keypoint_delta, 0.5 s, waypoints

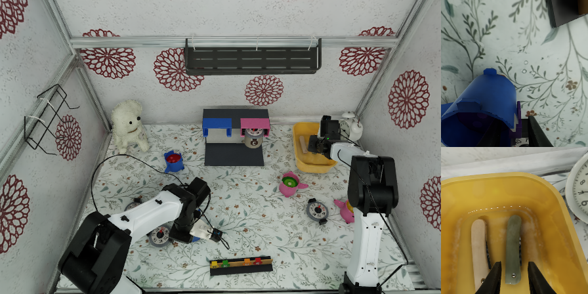R 410 843 718, 15 71 68, 98 -1 -21, 32. L -106 842 329, 0 100 0, -32 0 -95, 27. Camera 897, 0 77 64, 100 0 0

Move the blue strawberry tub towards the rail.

R500500500496500500504500499 L467439543528497461527501515
